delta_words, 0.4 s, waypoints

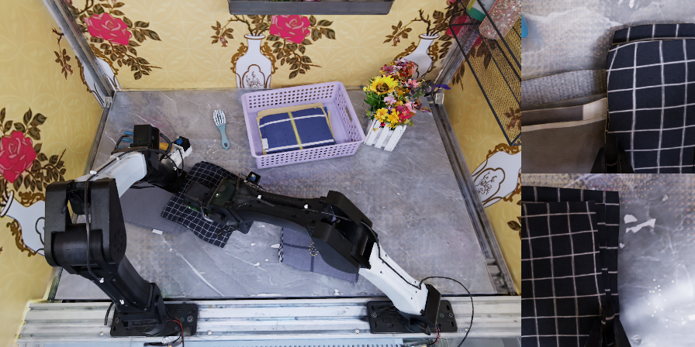R -67 818 348, 9 93 35, 88 9 -46, 9. L -243 802 445, 22 93 29, 89 -7 -45, 9. Camera 839, -1 86 51, 100 1 0

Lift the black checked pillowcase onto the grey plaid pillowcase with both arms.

R left 10 up 46 away 8 tipleft 1 close 9 L right 11 up 48 near 11 tipnear 1 close 9
